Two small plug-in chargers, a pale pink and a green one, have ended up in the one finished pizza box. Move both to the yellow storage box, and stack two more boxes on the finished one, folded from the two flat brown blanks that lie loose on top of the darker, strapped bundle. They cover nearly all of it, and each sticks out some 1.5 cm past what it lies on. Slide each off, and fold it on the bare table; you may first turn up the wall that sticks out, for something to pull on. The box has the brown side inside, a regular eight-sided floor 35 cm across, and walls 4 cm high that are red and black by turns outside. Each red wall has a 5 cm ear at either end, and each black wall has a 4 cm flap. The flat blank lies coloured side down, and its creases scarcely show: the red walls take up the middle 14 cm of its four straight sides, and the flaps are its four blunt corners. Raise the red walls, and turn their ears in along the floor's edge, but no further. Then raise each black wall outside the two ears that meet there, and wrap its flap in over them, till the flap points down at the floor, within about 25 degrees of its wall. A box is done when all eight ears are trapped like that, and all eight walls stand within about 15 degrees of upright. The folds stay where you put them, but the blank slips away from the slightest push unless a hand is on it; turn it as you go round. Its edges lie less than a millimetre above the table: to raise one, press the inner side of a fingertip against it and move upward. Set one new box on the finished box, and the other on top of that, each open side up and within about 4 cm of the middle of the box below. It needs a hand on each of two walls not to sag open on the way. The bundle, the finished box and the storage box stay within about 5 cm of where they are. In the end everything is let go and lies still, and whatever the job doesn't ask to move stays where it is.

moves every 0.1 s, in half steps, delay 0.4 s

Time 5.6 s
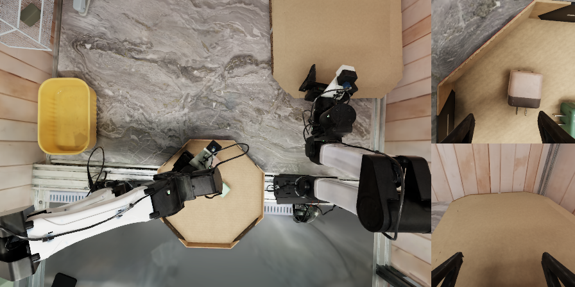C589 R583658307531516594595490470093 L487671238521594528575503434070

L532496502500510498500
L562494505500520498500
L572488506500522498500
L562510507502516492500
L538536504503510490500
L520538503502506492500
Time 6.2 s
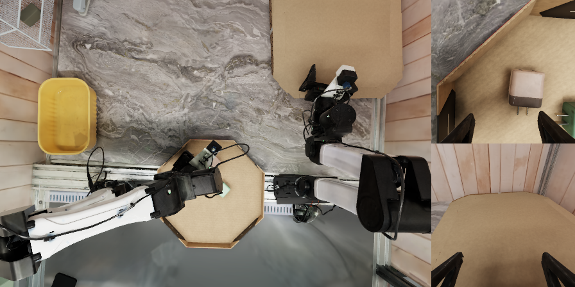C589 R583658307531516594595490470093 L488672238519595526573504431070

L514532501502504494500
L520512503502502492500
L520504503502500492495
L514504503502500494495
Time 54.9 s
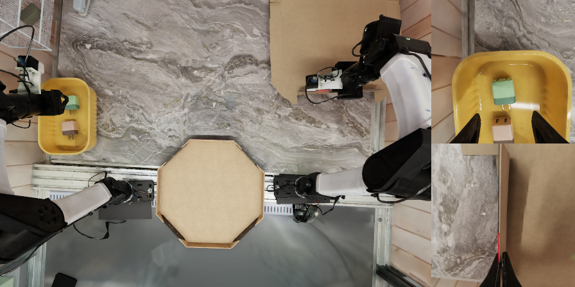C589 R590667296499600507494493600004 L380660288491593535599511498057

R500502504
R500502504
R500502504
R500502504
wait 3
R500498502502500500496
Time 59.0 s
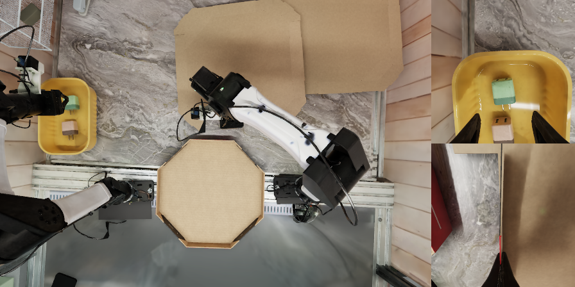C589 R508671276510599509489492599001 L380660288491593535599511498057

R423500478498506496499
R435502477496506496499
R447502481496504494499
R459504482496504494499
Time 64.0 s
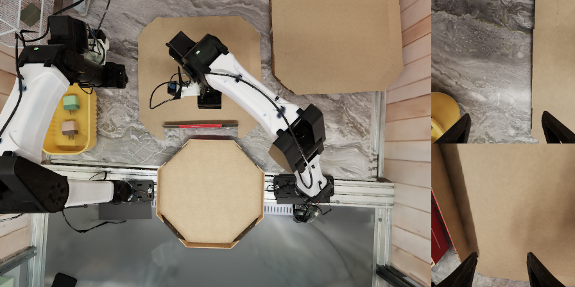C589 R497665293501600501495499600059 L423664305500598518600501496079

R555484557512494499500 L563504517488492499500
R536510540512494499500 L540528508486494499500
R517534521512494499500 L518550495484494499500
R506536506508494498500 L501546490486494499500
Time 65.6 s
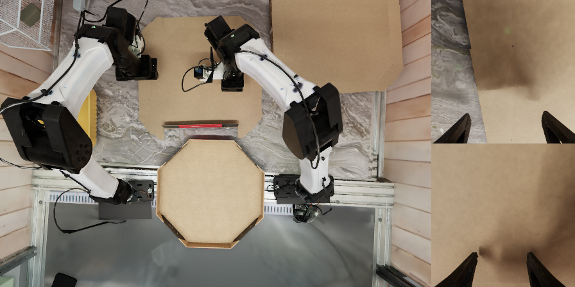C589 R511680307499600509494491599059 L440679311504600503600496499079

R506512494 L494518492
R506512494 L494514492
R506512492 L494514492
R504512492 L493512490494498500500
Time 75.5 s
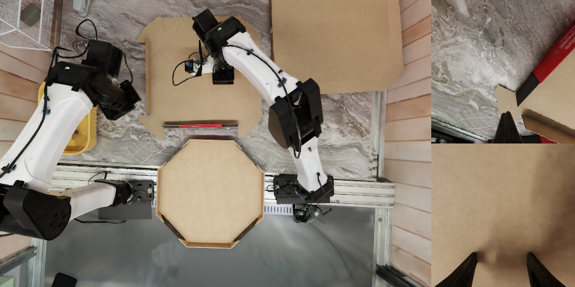C589 R504681314500599511492489599059 L435666283498600499583502556000

R504510492 L492540502498482502500
R504510492 L492536504498484502500
R504510492 L492534504498484502500
R504512492 L490534503498484502500
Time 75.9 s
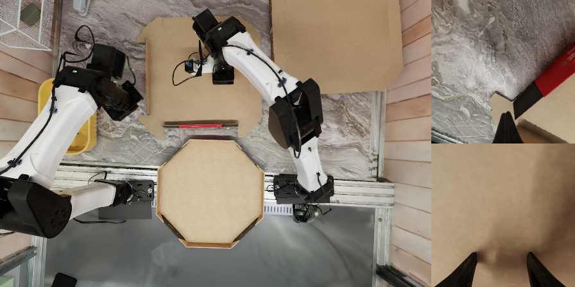C589 R504681314500599511492489599059 L436670284498600501578501563000

R504512492 L490534499498486502500
R504512492 L490528499498488502500
R505512490 L490524499498492502500
R505512490 L492518500498494502500
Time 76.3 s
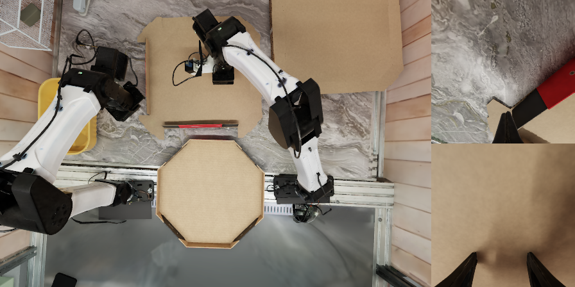C589 R504681314500599511492489599059 L436673284498600501574501567000

R505512490 L490518499496494502500
R504512492 L490518497496494502500
R504512492 L490518497496494502500
R504512492 L490514497496496502500
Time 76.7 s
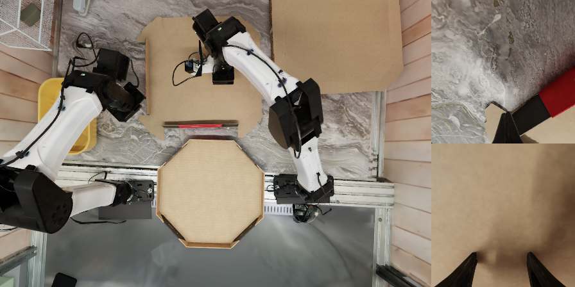C589 R504681314500599511492489599059 L436674285499600502572500569000

R504512492 L492508498
R504512492 L496502500
R504512492
R504512492
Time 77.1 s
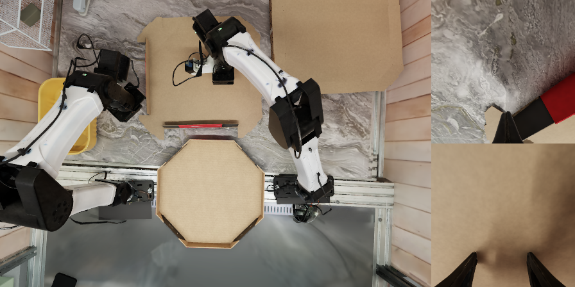C589 R504681314500599511492489599059 L435676284498600500571501570000

R504512492
R504512492
R500520494 L528504503
R496530494 L556510507
R496530494 L555510509
R496530492 L567500513
R496530492 L569488517506496498500
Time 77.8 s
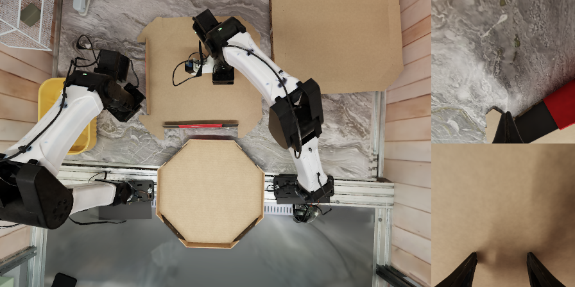C589 R504681314500599511492489599059 L435677284498600500570502571000

R498530494 L565484515508498498500
R498530494 L553484509
R496530492 L528486505
R496528494 L516486507
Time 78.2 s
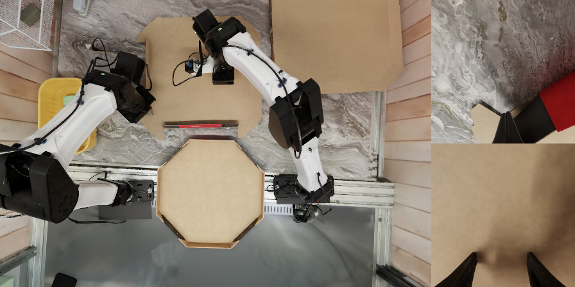C589 R504681314500599511492489599059 L444679284497600498571504570000

R498530494 L514488505
R496530492 L514488503
R496530492 L495478482
R496530494 L474468461
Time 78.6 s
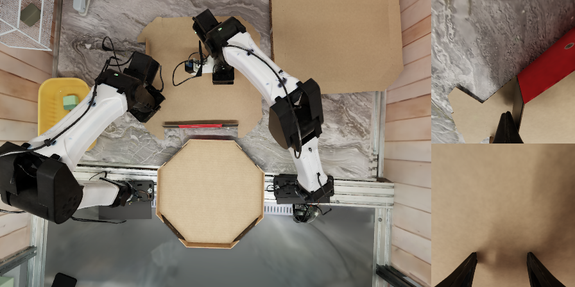C589 R504681314500599511492489599059 L449678284498600499570503571000

R498530492 L457458442
R496528492 L466460454
R496530492 L477472445
R498530494 L490488428
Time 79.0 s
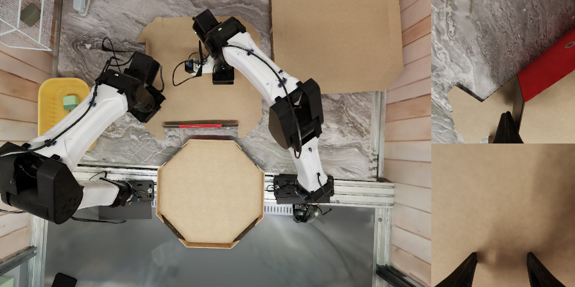C589 R504681314500599511492489599059 L448678282497600499570503572000

R496530492 L491494408
R496530492 L520492419
R496530492 L547496432
R496530494 L565504437
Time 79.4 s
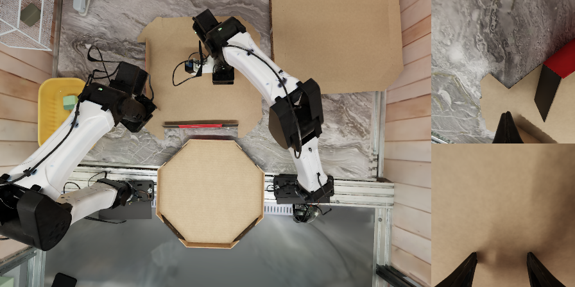C589 R504681314500599511492489599059 L443674273498600500569502572000

R496530492 L546504456
R498530494 L553508473502492500500
R498528494 L564512489504490498500
R496530492 L575518488504494498500
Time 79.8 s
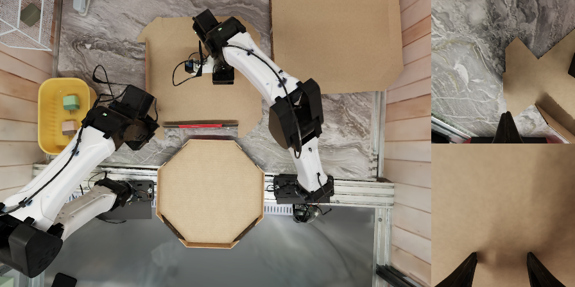C589 R504681314500599511492489599059 L448675260498600499573503569000

R496530492 L557512527504494498500
R498530494 L536500568506494496500
R498530492 L521492599508494494500
R496528492 L512490577508500494500
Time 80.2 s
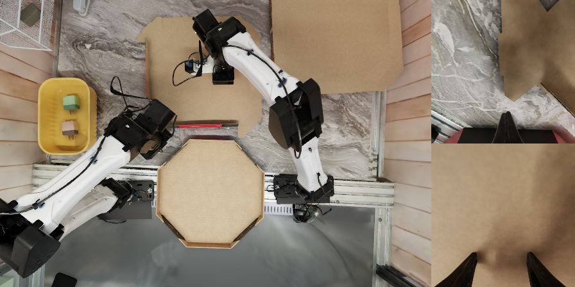C589 R504681314500599511492489599059 L457678255496600497572505569000

R496530492 L507490568506506496500
R498530494 L505490566504508498500
R496528494 L503486562502508498500
R496530494 L498482548502506498500
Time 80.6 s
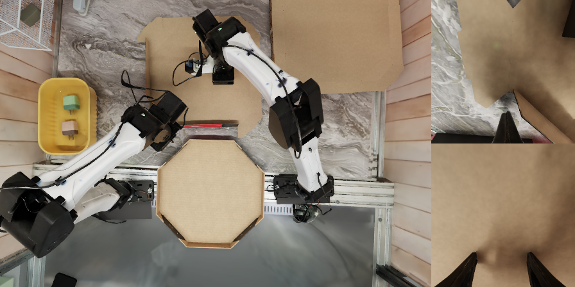C589 R504681314500599511492489599059 L460680266497600498568503573000

R496530492 L499480522500508500500
R496528494 L501482510500508500500
R496530492 L500486504498506500500
R498530492 L498490502
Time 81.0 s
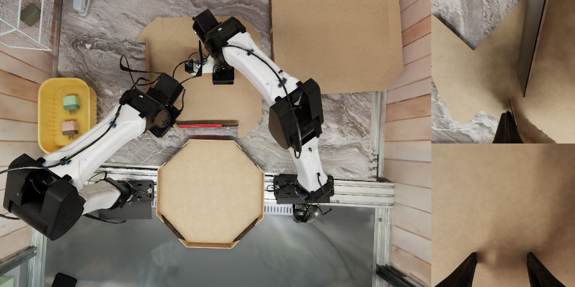C589 R504681314500599511492489599059 L460679275498600500568502573000

R496530492 L475480487502504498500
R496530492 L455470472504504496500
R496530492 L438464461506504494500
R498530492 L440472471508504494540
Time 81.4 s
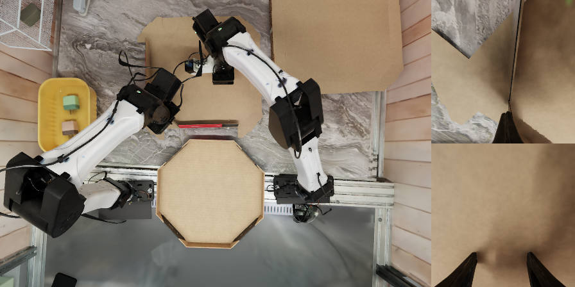C589 R504681314500599511492489599059 L460678275498600500569502572000

R498530494 L451492484506508494540
R498530492 L467506490502508496531
R496528494 L488516499502510496538
R496530492 L504514508504510494535
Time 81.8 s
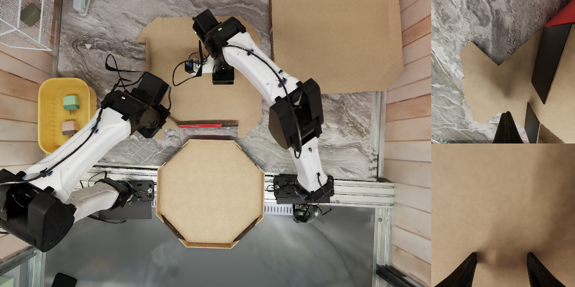C589 R504681314500599511492489599059 L451675271499600503568498573012

R496530494 L509512512506508494518
R496528494 L508516510504506494500
R496528492 L508518506502504496500
R496530492 L508518504502504496500
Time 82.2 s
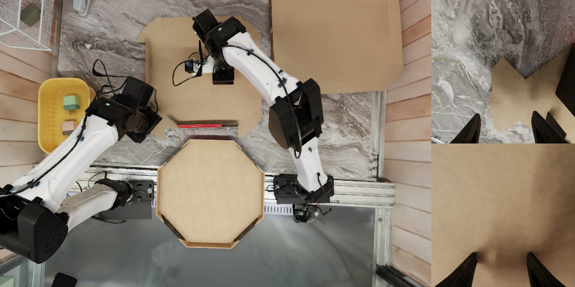C589 R504681314500599511492489599059 L446677270499600502569499572074

R498530492 L508516504502504496500
R496530494 L508516504502504496500
R496530494 L508514504502504496500
R498530492 L508510502
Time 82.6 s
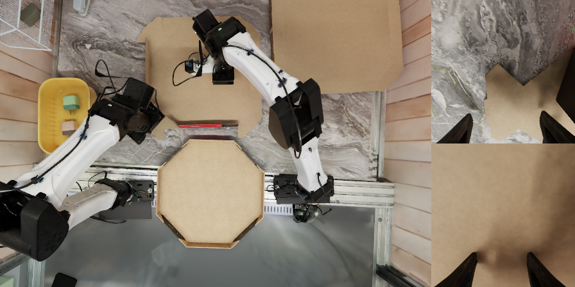C589 R504681314500599511492489599059 L446680271499600503570498572074

R496528494 L508506502
R496530492 L508506502
R496530494 L508506502
R496530494 L508506502
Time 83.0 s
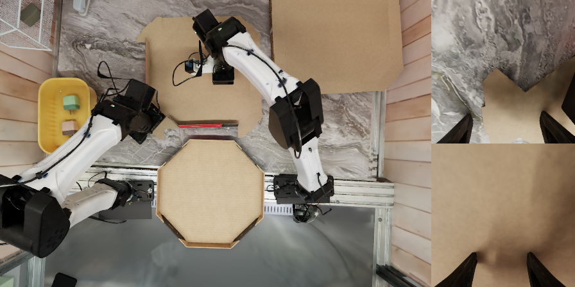C589 R504681314500599511492489599059 L446682271499600503570498572074

R496528494 L508506502
R498530492 L508506502
R498530492 L508506502
R496530494 L508506502
R498530494 L508506502
R498530492 L508506502
R496528492 L508506502
R496530492 L508506502
R494530492 L510504505500504496500
R492530492 L512500507500504496500
R492530492 L515502511
R494530492 L517504513
R494530492 L517506513500504496496
R492530492 L517508513
R492530492 L517508513502504496492
R494530492 L515508511500502498494
R494530492 L515508511500502498491
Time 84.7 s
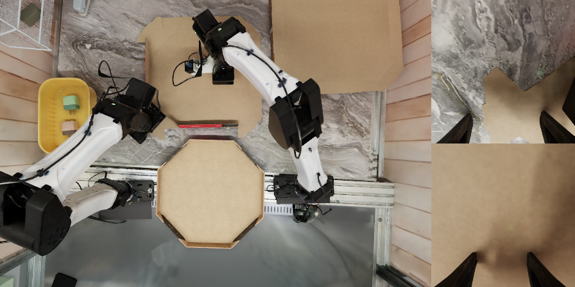C589 R504681314500599511492489599059 L446682271499600502570500572074

R494530492 L513508511500502500494
R492530492 L510508509500502500491
R494530492 L510508507500502500494
R492530492 L508510506500502502490
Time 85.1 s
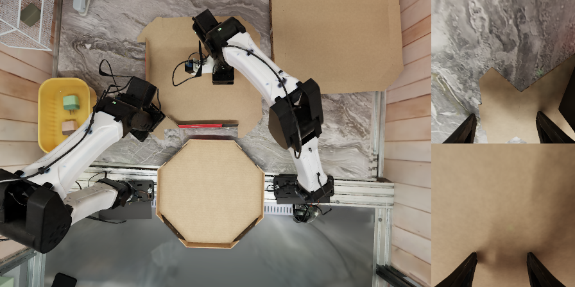C589 R504681314500599511492489599059 L447682272499600501570499572064

R492530492 L508510506500502502492
R494530492 L508510506496502504493
R494530492 L510508507492504506500
R494530492 L510506507485504515500
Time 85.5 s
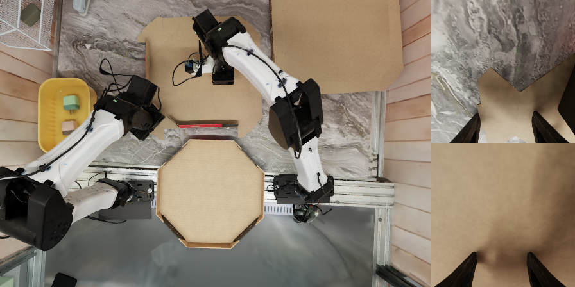C589 R504681314500599511492489599059 L446682271498600500570501572055

R492530492 L510502507479504521500
R492530492 L508502508475504527500
R494530492 L508502506473502529500
R494530492 L508506508491502510500
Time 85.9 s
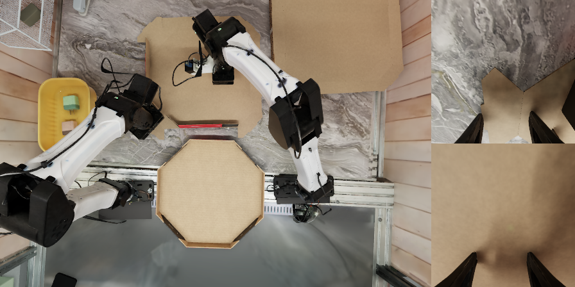C589 R504681314500599511492489599059 L446682271494600495569508572050

R494530492 L508512508510502493500
R492530492 L508518506527502477516
R494530492 L508522506536502466516
R494530492 L514520509534502466510
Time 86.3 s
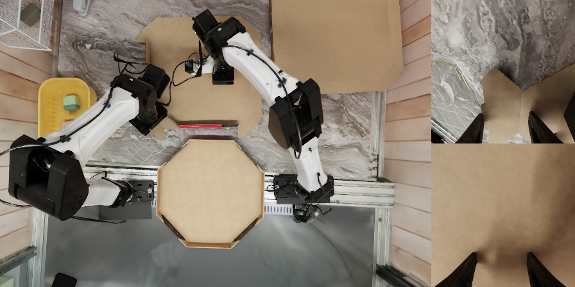C589 R504681314500599511492489599059 L447680272480596480567528568050

R494530492 L521516517530504468500
R494530492 L525510523519506477485
R494530492 L529506527511506483485
R494530492 L529492527509506486489
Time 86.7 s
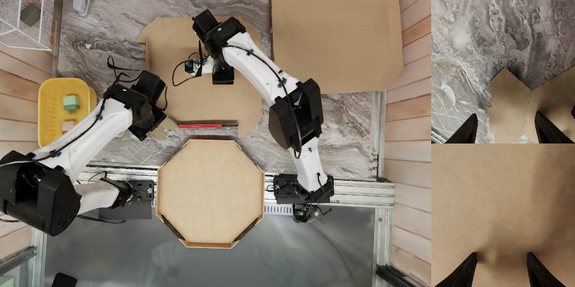C589 R504681314500599511492489599059 L445681270491599494569511572064

R492530492 L525478523509504488500
R494530492 L529462525517504481500
R494530492 L532448530525504475500
R492530492 L536442534528504469495
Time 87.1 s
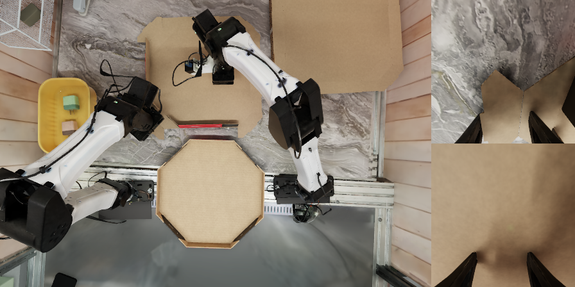C589 R504681314500599511492489599059 L446682271497600501569502572049

R492530492 L538446536530504468495
R494530492 L533468528519506479489
R494530492 L527486521507506490491
R492530492 L517502511492506504485
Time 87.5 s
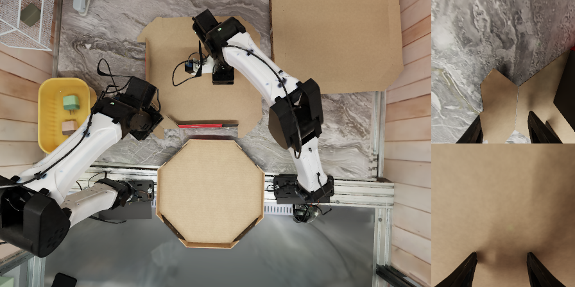C589 R504681314500599511492489599059 L447678272502600507569494572047

R494530492 L512508505481504513489
R494530492 L504512502481504517482
R494530492 L495514490483504519487
R492530492 L493508486489504513485
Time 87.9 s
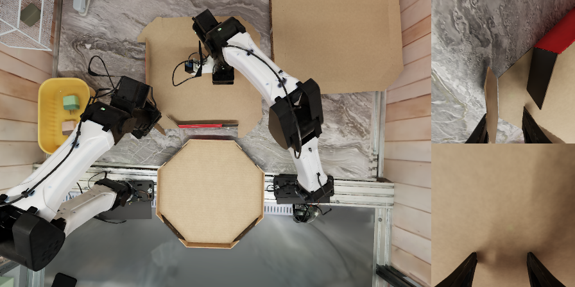C589 R504681314500599511492489599059 L449676275508599511568487572032

R492530492 L496500492494502508491
R492530492 L500492500500502504490
R494530492 L502488502
R494530492 L504488502
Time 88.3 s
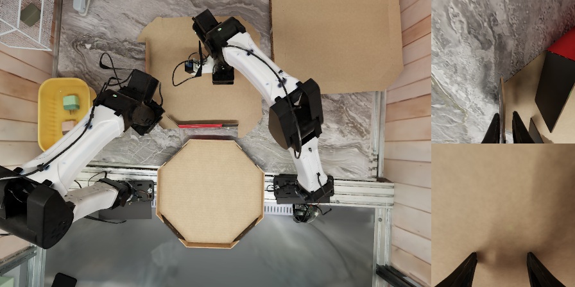C589 R504681314500599511492489599059 L449680274499600500570501572010

R492530492 L504490502
R494530492 L504490502
R494530492 L504474506491500512499
R494530492 L504458508479500523500
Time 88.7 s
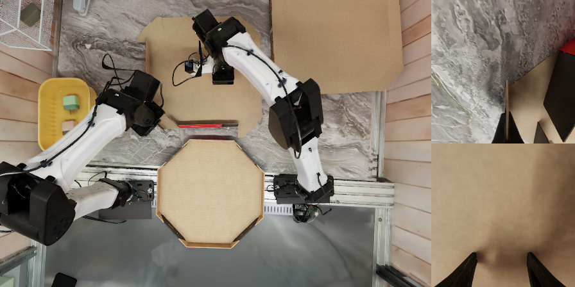C589 R504681314500599511492489599059 L448680274499600499570502571001

R494530492 L511452513470500532499
R494530492 L513456515466500534499
R494530492 L511470515468500534499
R494530492 L509482512470502532499
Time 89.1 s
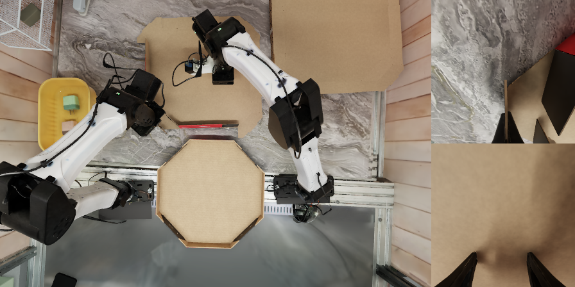C589 R504681313500599511492489599059 L449677274494600494570509571001

R494530492 L496492500477502523527
R494530492 L490496493485502517527
R494530492 L485498487491500510520
R494530492 L489496485492500506500
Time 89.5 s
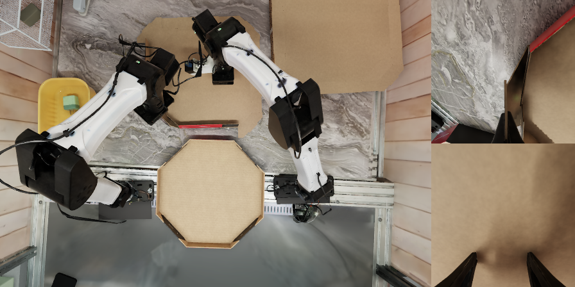C589 R504681313500599511492489599059 L454671279479595479567530568001

R494530492 L493500486492502504500
R494530492 L493500488494502502500
R494530492 L495502490506502492519
R494530492 L498504494519502479519
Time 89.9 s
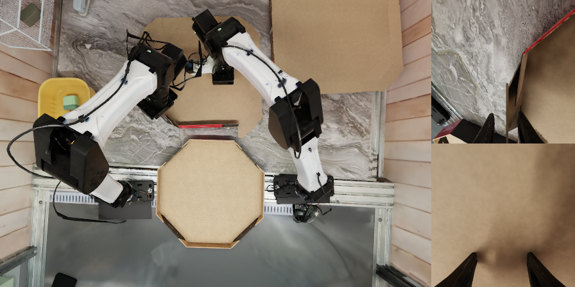C589 R504681313500599511492489599059 L454671280473593475565536567027

R494530492 L502514498530502468528
R494530492 L513512515542502458519
R494530492 L523538527544502456511
R494530492 L524564533540500456500
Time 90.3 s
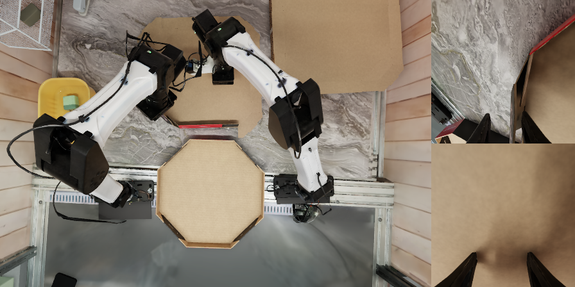C589 R504681313500599511492489599059 L452672277473593474565537566045

R494530492 L526558533530502466500
R494530492 L530536543525502473500
R494530492 L532514542519502479500
R494530492 L536496542513502483500
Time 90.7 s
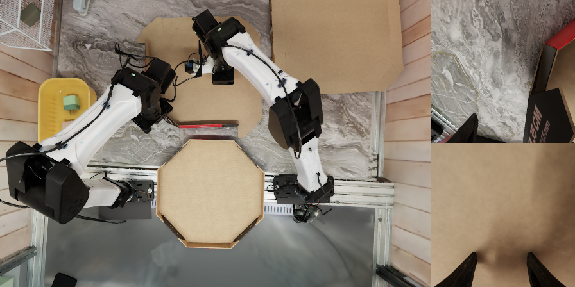C589 R504681313500599511492489599059 L451677274486598489569518570063

R494530492 L536486538509502488500
R494530492 L534484534507502490500
R494530492 L529482529503500490492
R494530492 L527484519502500492492
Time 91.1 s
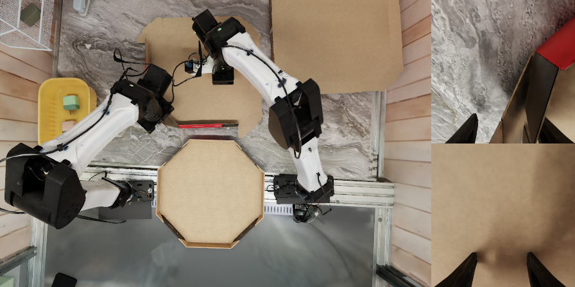C589 R504681313500599511492489599059 L453681277493600497570507571063

R494530492 L527486515500500492495
R494530492 L525486513500502492500
R494530492 L525486513500502492500
R494530492 L527490517502500492500
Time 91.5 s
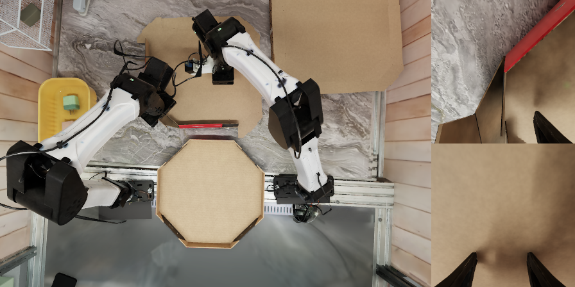C589 R504681313500599511492489599059 L455678282495600500570504571056

R494530492 L529492519502500492500
R494530492 L527496517502500492500
R494530492 L523498513502500492500
R494530492 L518500509504500492500
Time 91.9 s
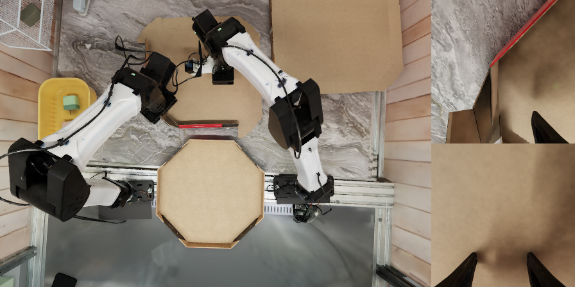C589 R504681313500599511492489599059 L457676284494600499570505571056

R494530492 L518500509504502492500
R494530492 L518500509504502492500
R494530492 L518500509504502492500
R494530492 L516500509504500492500
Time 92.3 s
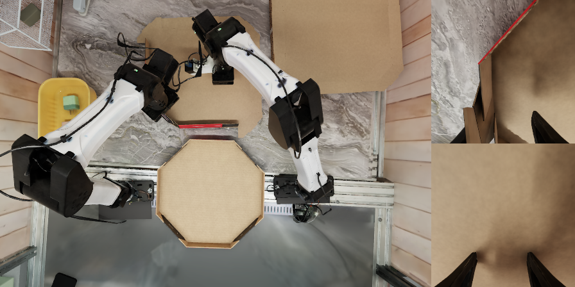C589 R504681313500599511492489599059 L458676285494600498570506571056

R494530492 L514500509504500492500
R494530492 L510500509504500494500
R494530492 L506500508
R494530492 L502500504
R494530492
